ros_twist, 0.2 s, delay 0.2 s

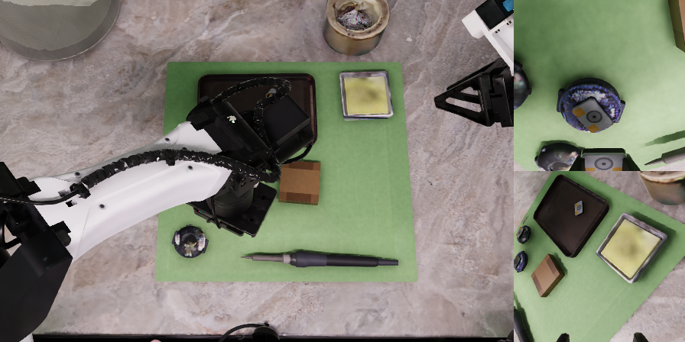R 350 -239 124, 17 76 -62, 60 -58 -54, 39. L 209 48 51, -3 4 -100, -45 -89 -2, 25. Camera 0 5 859, 32 1 -95, 0 -100 -1

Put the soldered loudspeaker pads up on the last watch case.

right_twist: {linear: {x: 0.000, y: 0.000, z: 0.000}, angular: {x: 0.00, y: 0.00, z: 0.00}}
right_gripper: {position: 0.040}
left_twist: {linear: {x: -0.042, y: 0.076, z: -0.020}, angular: {x: 0.04, y: 0.00, z: -0.19}}
left_gripper: {position: 0.018}
